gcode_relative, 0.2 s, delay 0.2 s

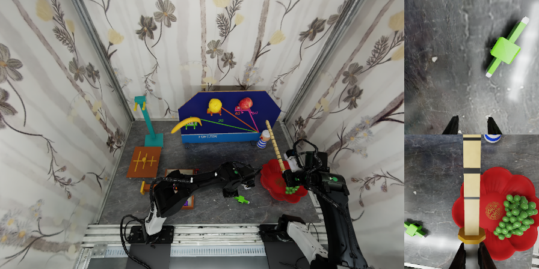R 203 -314 207, 49 8 -87, 16 -99 0, 14. L 184 -63 88, 15 -9 -98, -99 -9 -14, 32. Camera -119 86 912, 63 -2 -78, -1 -100 1

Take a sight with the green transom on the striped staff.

T1 G91 G1 X0.0 Y0.0 Z0.0 A0.0 B0.0 C0.0 S0.0
T2 G91 G1 X0.1 Y-9.1 Z-2.2 A0.6 B0.3 C-2.4 S33.4
